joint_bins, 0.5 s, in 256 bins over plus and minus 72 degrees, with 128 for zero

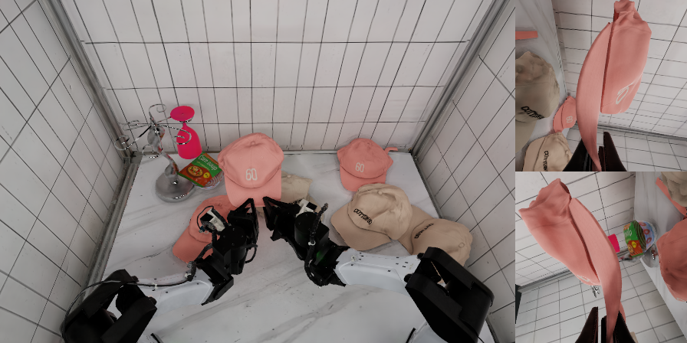R joints 47 98 49 42 13 110, 365 35 213, 82 55 -12, -27 19 -95, 12. L joints -43 85 33 47 -30 -100, 361 79 214, 97 -24 -9, 11 10 99, 10. Camera -96 61 903, 64 0 -77, -1 -100 0

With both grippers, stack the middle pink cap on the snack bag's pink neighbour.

128 128 128 128 128 128 0 128 128 128 128 128 129 0
